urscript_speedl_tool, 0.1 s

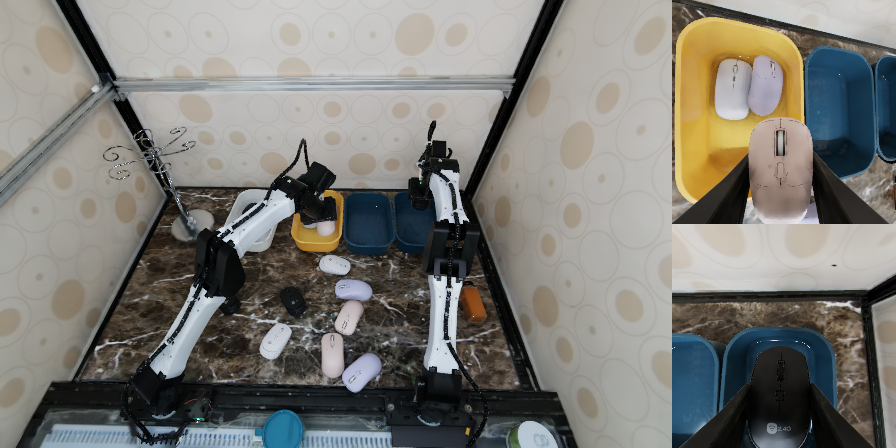R 278 739 765, 3 87 50, 100 0 -6, 58. L -37 738 672, 26 85 45, 96 -27 -5, 57. Camera 858, 0 75 66, 100 0 0

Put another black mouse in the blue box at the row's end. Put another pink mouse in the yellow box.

speedl(in_tool([0.000, -0.001, 0.013, 0.00, 0.00, 0.00]), a=5) # right
rq_move(130) # right
speedl(in_tool([-0.006, -0.002, 0.006, -0.01, -0.04, 0.07]), a=5) # left
rq_move(134) # left
